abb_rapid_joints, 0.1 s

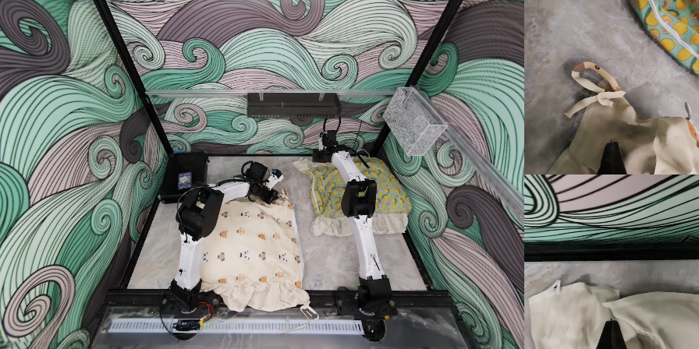R joints 6 156 146 -41 0 6, 663 -236 71, 65 6 -76, 1 -100 -7, 0. L joints -29 121 83 -19 25 7, 414 -6 56, 24 -61 -76, -73 -63 28, 0. Camera -153 45 866, 66 1 -75, 1 -100 -1
T_ROB_R: MoveAbsJ [6.1,155.8,146.4,-41.3,0.4,6.4], vmax, fine, tool0;
T_ROB_R: g_MoveTo 0.0;
T_ROB_L: MoveAbsJ [-29.5,121.3,83.3,-18.8,24.5,7.2], vmax, fine, tool0;
T_ROB_L: g_MoveTo 0.0;

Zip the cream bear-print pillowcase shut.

T_ROB_R: MoveAbsJ [6.8,154.9,145.5,-41.5,0.0,-0.1], vmax, fine, tool0;
T_ROB_L: MoveAbsJ [-29.0,120.5,83.4,-15.1,24.4,7.9], vmax, fine, tool0;
